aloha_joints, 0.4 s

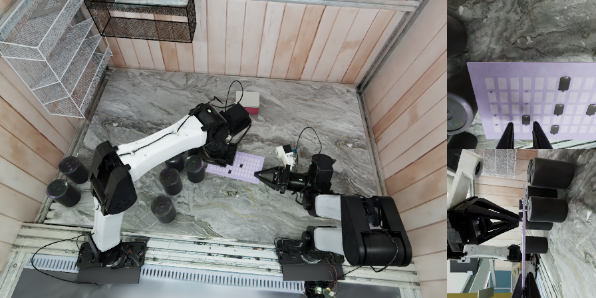R joints -1 76 7 45 -76 61, 210 -146 124, 25 96 -9, 7 -11 -99, 1. L joints -53 116 107 -74 0 -37, 247 -29 137, 7 -9 -99, -29 -96 7, 18. Camera -120 -24 871, 49 -2 -87, -2 -100 1
[-0.927, 2.025, 1.865, -1.298, 0.004, -0.641, 0.19, -0.023, 1.319, 0.123, 0.791, -1.322, 1.069, 0.01]

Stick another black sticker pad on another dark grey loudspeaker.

[-0.932, 2.027, 1.837, -1.262, 0.004, -0.641, 0.20, -0.023, 1.319, 0.123, 0.791, -1.322, 1.069, 0.00]
